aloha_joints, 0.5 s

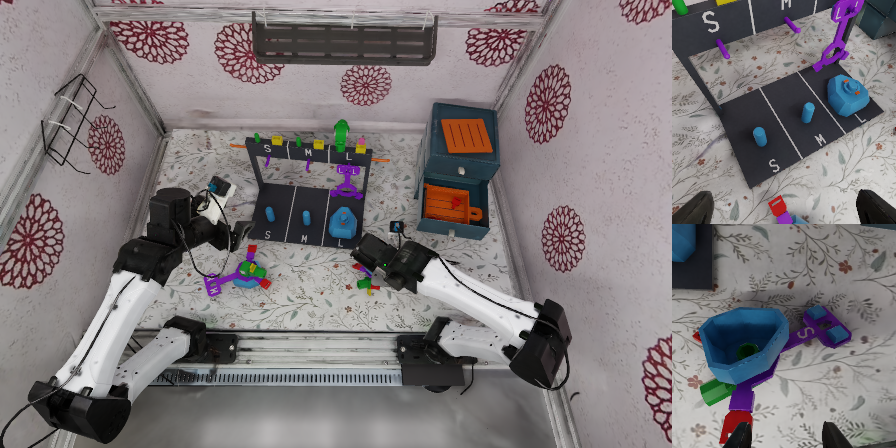R joints 53 66 52 -68 21 56, 167 -187 147, 39 -12 -91, -10 -99 9, 42. L joints -14 51 51 -39 17 12, 258 190 256, 67 -47 -58, -57 -82 0, 88. Camera -150 -33 972, 48 -1 -88, 0 -100 2
[-0.248, 0.882, 0.892, -0.681, 0.294, 0.207, 0.94, 0.923, 1.145, 0.907, -1.191, 0.371, 0.983, 0.45]

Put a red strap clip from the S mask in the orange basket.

[-0.248, 0.882, 0.892, -0.681, 0.294, 0.207, 0.94, 1.177, 1.346, 1.043, -1.304, 0.340, 1.274, 0.45]
